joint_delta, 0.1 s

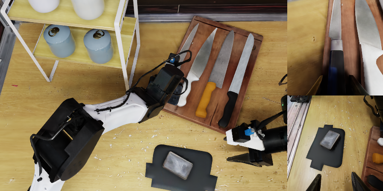R joints -7 80 50 -67 -49 -101, 206 -197 125, -1 76 -65, 100 1 0, 47. L joints -43 127 84 -1 -16 -15, 448 -47 36, 68 -26 -68, -36 -93 0, 38. Camera -3 -5 855, 44 5 -90, 3 -100 -4

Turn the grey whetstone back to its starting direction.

R500500500500500500529 L500501503489501502499
